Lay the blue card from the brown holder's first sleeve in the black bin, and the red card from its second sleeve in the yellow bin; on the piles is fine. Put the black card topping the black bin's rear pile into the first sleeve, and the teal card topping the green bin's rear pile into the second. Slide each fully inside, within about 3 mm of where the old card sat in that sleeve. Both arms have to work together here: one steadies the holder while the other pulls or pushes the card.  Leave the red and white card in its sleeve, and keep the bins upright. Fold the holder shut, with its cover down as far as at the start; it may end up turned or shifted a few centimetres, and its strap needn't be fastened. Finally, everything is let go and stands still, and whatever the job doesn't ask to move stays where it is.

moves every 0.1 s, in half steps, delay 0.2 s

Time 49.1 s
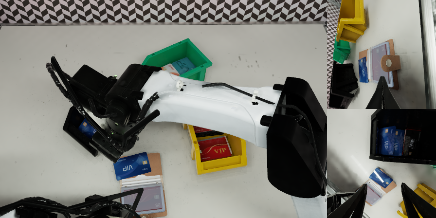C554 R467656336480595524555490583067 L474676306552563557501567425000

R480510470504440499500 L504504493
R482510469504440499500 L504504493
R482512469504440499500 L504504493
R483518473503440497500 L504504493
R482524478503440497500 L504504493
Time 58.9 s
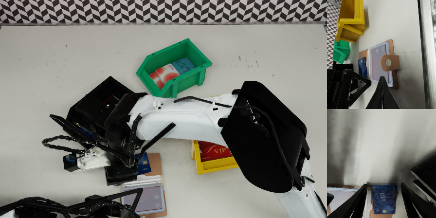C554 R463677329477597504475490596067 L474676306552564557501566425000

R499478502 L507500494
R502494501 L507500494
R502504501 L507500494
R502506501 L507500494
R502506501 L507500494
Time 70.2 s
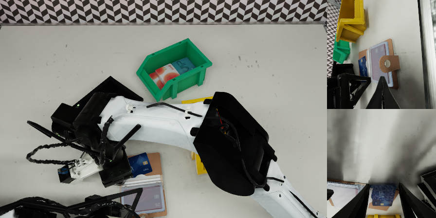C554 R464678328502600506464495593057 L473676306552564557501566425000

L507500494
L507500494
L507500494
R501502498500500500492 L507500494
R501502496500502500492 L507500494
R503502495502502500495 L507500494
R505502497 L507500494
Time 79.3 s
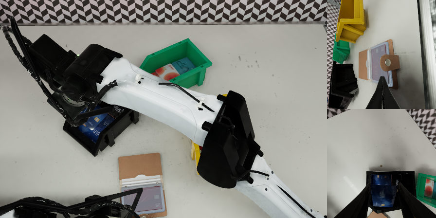C554 R441648361470581549563478574053 L473676305552564557500566425000

R504550499495502489500 L507500496
R504546501495502489500 L507500496
R506538501495502489500 L507500494
R506530499496502491500 L507500494
R507528496496500491500 L505500495
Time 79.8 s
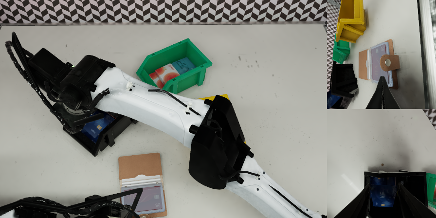C554 R440657361474584548563477574053 L473676305552564557500566425000

R511530495496500491500 L507500494
R509530496496500491500 L507500494
R507532496496502491500 L507500494
R507534496496502491500 L507500496
R509528496496500491500 L507500496
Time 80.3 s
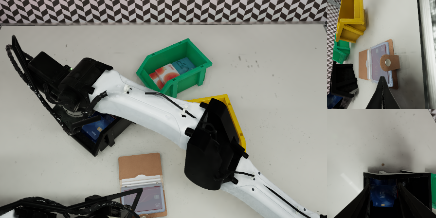C554 R440660361476585547563477574053 L473676305552564557500566425000

R511518495496500493500 L507500494
R509512496497500495500 L507500494
R509512496497500495500 L507500494
R507512496497500495500 L507500494
R507510496497500495500 L507500494
R505510497 L507500494
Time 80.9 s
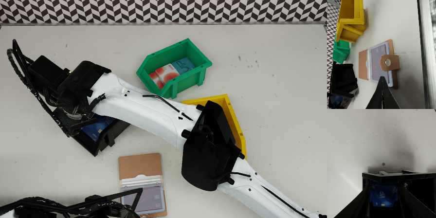C554 R441662361478586546563476574053 L473676305552564557500566425000

R504506499 L507500496
L507500496
L507500494
L507500494
L505500495
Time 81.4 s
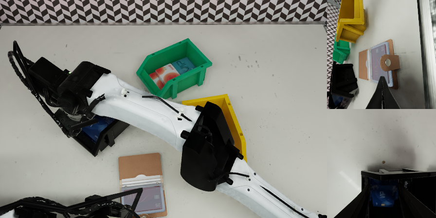C554 R442663361480587545562476574053 L473676305552564557500566425000

L507500494
L507500494
L507500494
L507500494
L507500494
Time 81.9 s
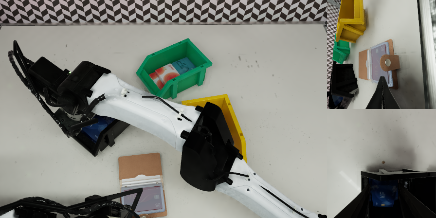C554 R442663361480587545562476574053 L473676305552564557500566425000

R500502498500500500514 L507500496
R498502499500500500513 L507500496
R498504499500500500509 L507500494
R500504500 L505500495
R512478491496506507500 L505500495
R523452484491514514500 L507500494
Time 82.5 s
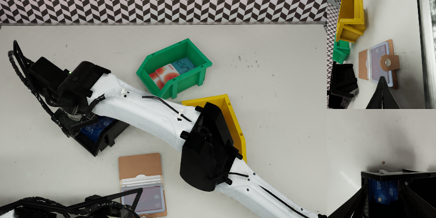C554 R441663361480587545562476574065 L473676305552564557500566425000

R535426475487520522460 L507500494
R534400471487524532460 L507500494
R546398468490530542475 L507500496
R556408468489532548495 L507500494
R538430478493526541500 L507500494
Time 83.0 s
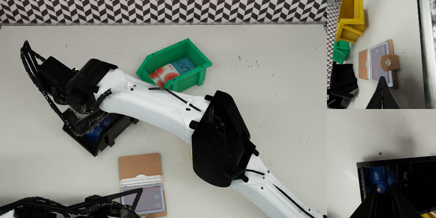C554 R449662357482590541571483569026 L473676305552564557500566425000

R533440484494526545500 L507500494
R536450479492528545500 L507500496
R536462477492522535500 L507500494
R534446477493524541500 L503480495
R538440478493526547500 L498460499
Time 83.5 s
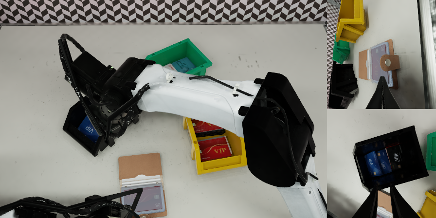C554 R463657352476589538584500554023 L473676305552564557500566425000

R538452477492520537500 L495464497
R542448478493524539500 L500456508494498493500
R543448475492526543500 L512440518492494483500
R541462474492520535500 L527432518494492475500
R534462461492524537500 L537422524489490464500
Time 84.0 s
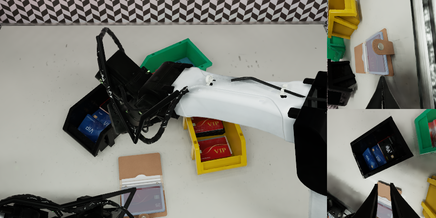C554 R473653348467587537590518539023 L467678304547571553494562422000

R525468449491526541500 L534426529481488457500
R536482427488530544500 L528426539476482452500
R534480418487532546500 L530426538476484450500
R511472444491524539500 L541426525485494456500
R510472446491526541500 L542426527487496456500
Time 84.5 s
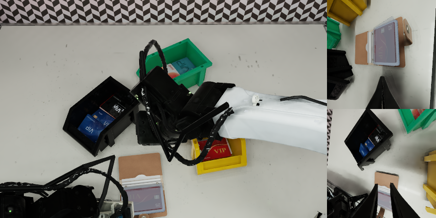C554 R484653338460584537592535519023 L462676309546575549510550414000

R515478443490528542500 L539420534486494452500
R520486446492522533500 L540416538493492454500
R522482447492524535500 L552422553495494454500
R524480447492530537500 L566432568495496452500
R524488455495524530500 L563430571502494456500
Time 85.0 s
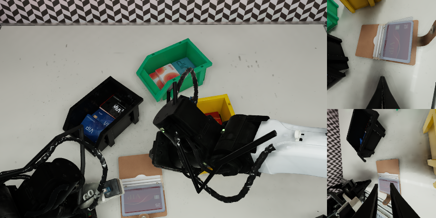C554 R489653326451579538585552501023 L459676312549578540526530408000

R519494450493528532500 L573422587506494449500
R500500500500500500500 L500500500500500500500
R500500500500500500500 L500500500500500500500
R496492509 L493502487506504507500
R499486496503496503500 L494500499
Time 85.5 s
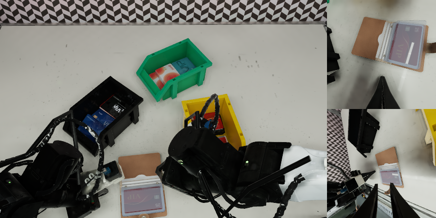C554 R493655318447576539579561488023 L459679315551580531535514407000

R499486494503496503500 L498498507
R499486494503496505500 L498496509
R504490481501502512500 L502476510
R508494467498508519500 L505454511
R516502455495514524500 L508434515
R519504458494520526500 L516414525508498498500
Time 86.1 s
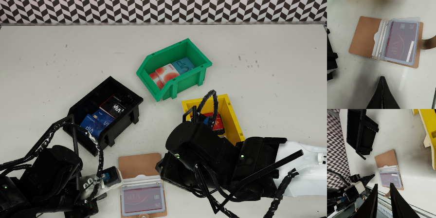C554 R493655318448576539578561487023 L458679313550581530533514407000

R516502465494524528500 L533402550514494482500
R515500470495528530500 L546398569517490467500
R511502470495528530500 L552402578517488459500
R507506471495528530500 L557398583518490455500
R500512473496526528500 L566402587524494453500
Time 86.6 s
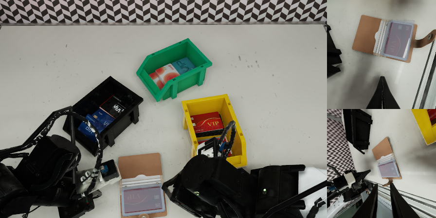C554 R496658308442571540569569477023 L457673312546585525535508407000

R492516475498526525500 L570410592528496454500
R486516477498524525500 L568424595529496458500
R484520477498524525500 L567428599531496459500
R493512489499520521500 L566428603533496459500
R499500502502516516500 L564428602535496459500
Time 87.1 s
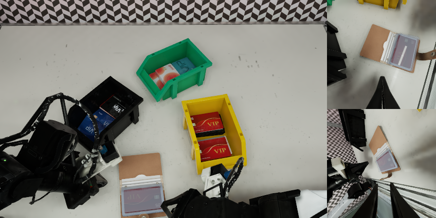C554 R494662300438566543557575467023 L460672318553581523542498409000

R501490512503512512500 L557424591536496462500
R504494509504508507500 L550434580536498469500
R506498507503504503500 L544442572535500473500
R505500505 L538452565531500476500
R505500503 L533456560530500478500
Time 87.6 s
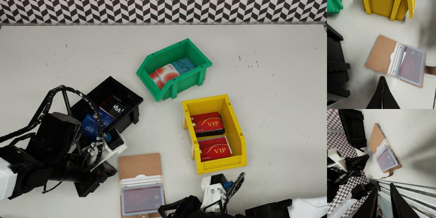C554 R493663299437562546550578463023 L465673326560576525545494411000

R505500503 L533454558532500480500
L532454556532500480500
L532456556530500480500
L530454555531500482500
L530448556531500482500
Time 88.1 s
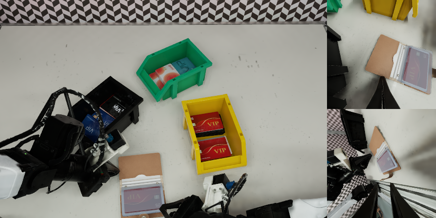C554 R494663299437561548549579463023 L466676327561575526545494411000

L530442555531498482500
L529442553531498482500
L527444551529498483500
L527444551529500483500
L526446547527500485500
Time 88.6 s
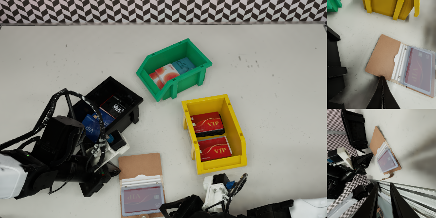C554 R494663299437561548548579463023 L466677327562574527545494411000

L522452542523500486500
L519458537520500489500
L515464529516500490500
L509476518511500493500
L504490507
